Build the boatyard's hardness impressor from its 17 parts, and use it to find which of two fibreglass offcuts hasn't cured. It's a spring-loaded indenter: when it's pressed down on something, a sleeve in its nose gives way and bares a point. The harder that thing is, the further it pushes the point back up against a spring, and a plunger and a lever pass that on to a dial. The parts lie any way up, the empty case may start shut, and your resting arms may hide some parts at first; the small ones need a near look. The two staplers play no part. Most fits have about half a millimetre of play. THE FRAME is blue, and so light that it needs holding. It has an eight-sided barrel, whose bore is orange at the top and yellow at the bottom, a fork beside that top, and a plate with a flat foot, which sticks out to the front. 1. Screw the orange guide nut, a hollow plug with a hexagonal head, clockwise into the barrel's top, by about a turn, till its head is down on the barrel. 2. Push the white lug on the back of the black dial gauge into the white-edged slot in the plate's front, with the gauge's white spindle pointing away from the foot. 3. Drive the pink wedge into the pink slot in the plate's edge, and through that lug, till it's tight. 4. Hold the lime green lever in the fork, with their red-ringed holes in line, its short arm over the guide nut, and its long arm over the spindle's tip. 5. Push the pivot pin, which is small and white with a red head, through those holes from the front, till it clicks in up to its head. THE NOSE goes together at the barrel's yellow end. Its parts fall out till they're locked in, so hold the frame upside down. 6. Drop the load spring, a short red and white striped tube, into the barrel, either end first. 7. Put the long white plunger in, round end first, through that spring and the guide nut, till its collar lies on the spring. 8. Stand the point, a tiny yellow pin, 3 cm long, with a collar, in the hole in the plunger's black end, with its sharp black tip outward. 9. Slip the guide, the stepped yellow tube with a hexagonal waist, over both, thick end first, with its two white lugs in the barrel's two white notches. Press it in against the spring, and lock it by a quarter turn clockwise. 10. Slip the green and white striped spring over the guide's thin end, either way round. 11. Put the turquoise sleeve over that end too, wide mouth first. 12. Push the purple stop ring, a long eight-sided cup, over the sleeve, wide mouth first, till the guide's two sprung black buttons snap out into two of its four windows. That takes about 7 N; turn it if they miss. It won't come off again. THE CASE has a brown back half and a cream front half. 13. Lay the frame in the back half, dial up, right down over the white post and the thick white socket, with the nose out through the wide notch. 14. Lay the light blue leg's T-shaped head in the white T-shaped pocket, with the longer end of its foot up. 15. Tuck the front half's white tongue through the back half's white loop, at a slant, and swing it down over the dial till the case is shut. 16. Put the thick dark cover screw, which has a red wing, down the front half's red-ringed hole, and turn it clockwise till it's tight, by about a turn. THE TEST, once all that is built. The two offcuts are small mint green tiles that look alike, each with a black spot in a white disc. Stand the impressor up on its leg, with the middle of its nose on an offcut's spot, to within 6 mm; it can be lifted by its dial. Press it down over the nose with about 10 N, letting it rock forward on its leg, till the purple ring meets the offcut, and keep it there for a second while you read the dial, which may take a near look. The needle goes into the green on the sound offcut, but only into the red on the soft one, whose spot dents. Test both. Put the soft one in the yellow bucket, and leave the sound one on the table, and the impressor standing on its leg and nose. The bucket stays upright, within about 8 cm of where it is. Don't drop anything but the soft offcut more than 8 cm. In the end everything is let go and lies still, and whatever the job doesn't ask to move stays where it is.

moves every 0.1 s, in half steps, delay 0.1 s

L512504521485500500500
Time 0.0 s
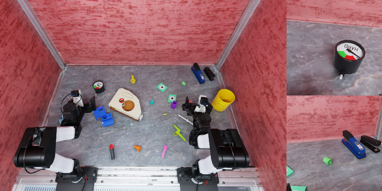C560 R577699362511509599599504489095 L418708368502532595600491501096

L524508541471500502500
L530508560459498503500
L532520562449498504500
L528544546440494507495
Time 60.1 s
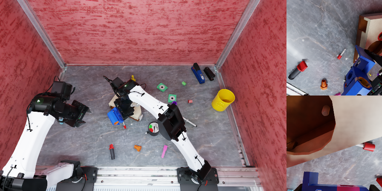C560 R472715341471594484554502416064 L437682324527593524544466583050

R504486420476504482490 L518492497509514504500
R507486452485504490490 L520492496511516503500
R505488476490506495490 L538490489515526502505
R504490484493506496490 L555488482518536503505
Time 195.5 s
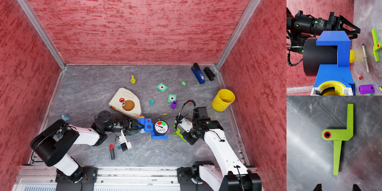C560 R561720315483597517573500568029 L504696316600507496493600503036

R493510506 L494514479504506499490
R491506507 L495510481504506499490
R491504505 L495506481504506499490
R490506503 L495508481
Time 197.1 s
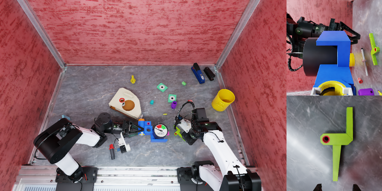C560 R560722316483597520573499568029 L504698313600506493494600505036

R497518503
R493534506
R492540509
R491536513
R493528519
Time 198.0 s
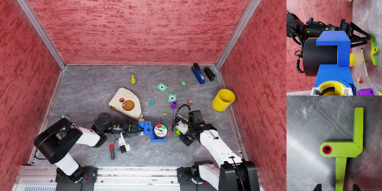C560 R558730316482597519573500568029 L504698313600506493494600505036

R496518509
R498520509
R500516508
R500512508
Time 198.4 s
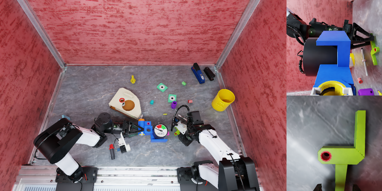C560 R558732317482596519573500568029 L504698313600506493494600505036

R502506506
R501506504
R502506501
R502506501
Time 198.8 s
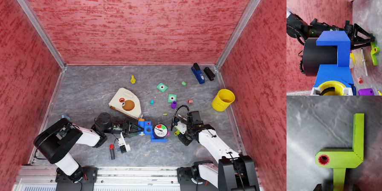C560 R558733318482596520573499568029 L504698313600506493494600505036

R502504501
hold
hold
hold
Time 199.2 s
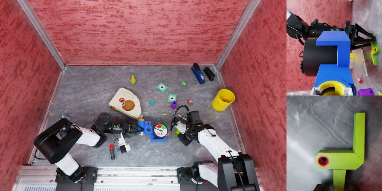C560 R558734318482596520573500568029 L504698313600506493494600505036

hold
hold
hold
R498500501500500500471
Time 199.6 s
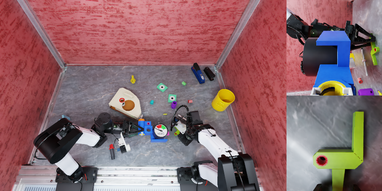C560 R558734318483597520574499568029 L504698313600506493494600505036

R498500501500500500471
R500500500500500500489
R500500500500500500492
R500498500500500500492
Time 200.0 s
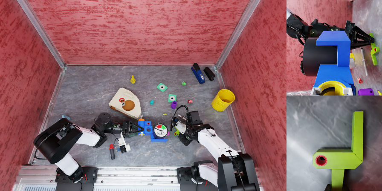C560 R558734318483597519573499568009 L504698313600506493494600505036

R500498500500500500492
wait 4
R500488500 L512514476500508500490
R500478500 L524528452500516500490
R500470500 L531536435500522500490
R484448511502490501492 L520518455503514497490
R469430515504480501492 L509494481506506492490
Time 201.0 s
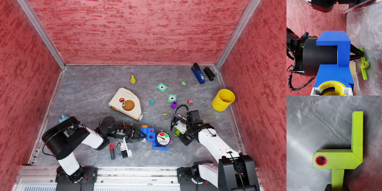C560 R558732317483597518573500568009 L507705305598509484491600501036

R450426521504464501492 L502480499510500491490
R439434520504456501492 L500482506508498491490
R456460506500466500492 L499488504505500495490
R453468503496464501492 L499488504505500495490
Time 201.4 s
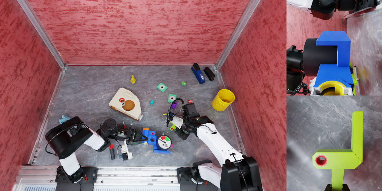C560 R550720323480596520562496579009 L508704303598508482493600503036

R447466505496460501492 L499492504
R454468507499466502492 L499494502
R448462513502462506492 L499498502
R443460510502458506492
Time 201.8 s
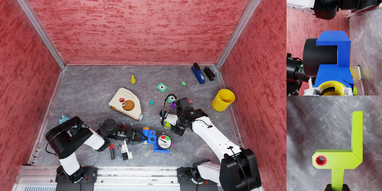C560 R543716325478596517548496588009 L508703304598506483495600505036

R450468508499464504492
R443462510502462506492
R441462506501458504492
R451468504499464504492
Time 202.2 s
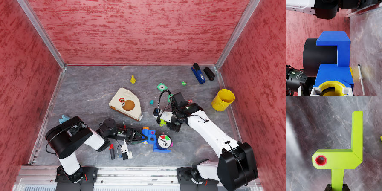C560 R535710328475596514531494595009 L508703304598506483495600505036

R452468505500464506492
R459472501499468504492
R454470501499466504492
R462476498499472504492
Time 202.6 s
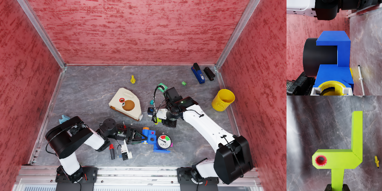C560 R528705330472595511516493599009 L508703304598506482495600505036

R475486484497480505492
R484494473497488503492
R487496468495490504492
R490496472497494503492
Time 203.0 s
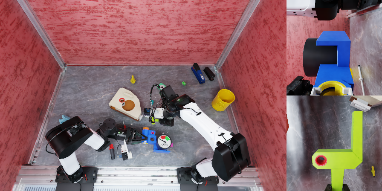C560 R524703329471595509507493599009 L508703304598506482495600505036

R496496472497496505492
R498496471
R498494471
R496494470
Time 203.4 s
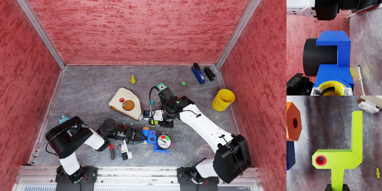C560 R524704326471595508505493600009 L508703304598506482495600505036

R497496474
R497496482
R497496488
R497496490
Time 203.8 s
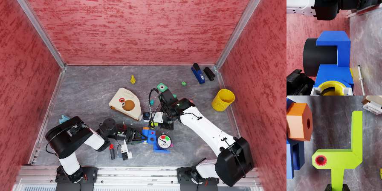C560 R524704324470595508504493600009 L508703304598506482495600505036

R497496490
R497496490
R497496490
R498496492
R498498494
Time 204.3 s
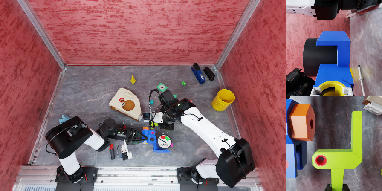C560 R524703323469595508505493600009 L508703304598506482495600505036

hold
hold
hold
hold
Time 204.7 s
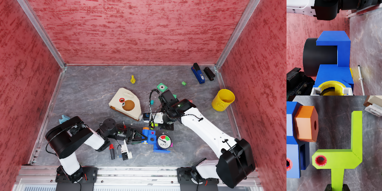C560 R523703323468595507504494600009 L508703304598506482495600505036

hold
R501502496
R502502493500502500492
R501502489
R502500491502504499492
R501500496
hold
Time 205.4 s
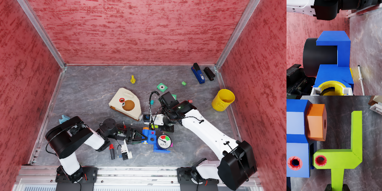C560 R524703320468595506505495600009 L508703304598506482495600505036

R502500506
R502502506
R502500506
R502500506
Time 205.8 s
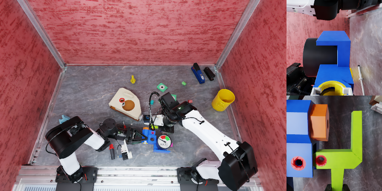C560 R524703320468595506506495600009 L508703304598506482495600505036

R500500508
R500500506
R499500504
hold
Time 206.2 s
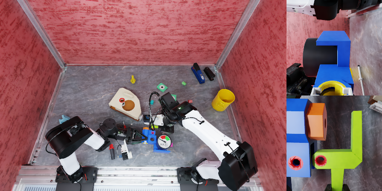C560 R524703320469595508506494600009 L508703304598506482495600505036

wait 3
R502500499499502502492
R504502499
R503502495
R498498492
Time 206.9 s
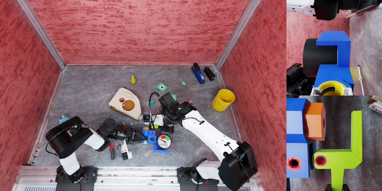C560 R524704320469595508506494600009 L508703304598506482495600505036

R498496492
R498498492
R497500490
R497500488
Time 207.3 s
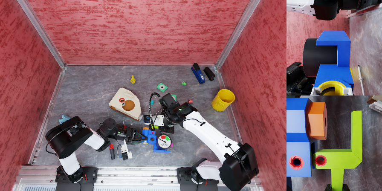C560 R524704320468594509507493600009 L508703304598506482495600505036

R499502488
R501502487
R501502489
R500502494
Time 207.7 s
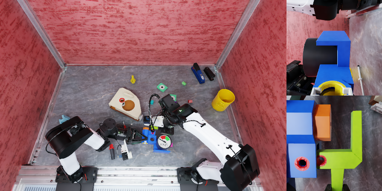C560 R524703319468594509507493600009 L508703304598506482494600505036

R501500496
R501500496
R501500496
R501500496
R501500496
R501502496
R501500496
hold
R500500494
R502500491
